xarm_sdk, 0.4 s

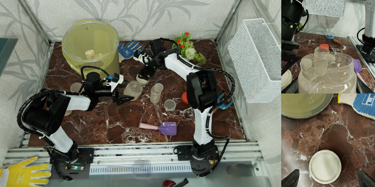R 443 -54 82, 26 48 -84, 87 -50 -1, 93. L 275 16 150, 4 -99 -11, -99 -6 14, 78. Camera -127 -12 887, 46 -2 -89, -3 -100 1
right.set_servo_cartesian([442.8, -53.9, 82.3, -179.4, -33.1, 59.9])
right.set_gripper_position(843)
left.set_servo_cartesian([275.0, 16.4, 149.6, 128.4, -79.8, -35.6])
left.set_gripper_position(706)

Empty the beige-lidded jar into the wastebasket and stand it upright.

right.set_servo_cartesian([443.1, -53.8, 82.4, -179.5, -33.2, 60.0])
right.set_gripper_position(849)
left.set_servo_cartesian([265.2, 34.9, 104.4, 191.7, -85.4, -101.1])
left.set_gripper_position(343)
